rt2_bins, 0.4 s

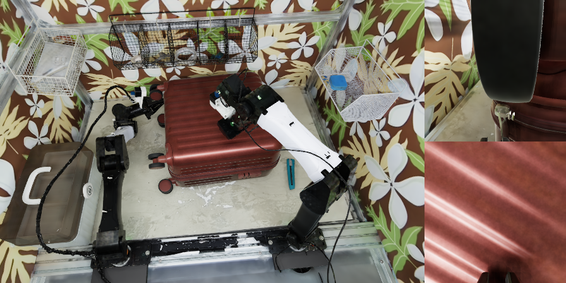R 325 -90 259, 34 20 -92, 56 -83 2, 11. L 610 173 112, 26 -96 11, -96 -26 0, 7. Camera -112 -14 888, 53 -3 -85, -7 -100 -2

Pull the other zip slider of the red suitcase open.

0 128 128 128 128 128 128 225 128 128 128 129 128 128 248
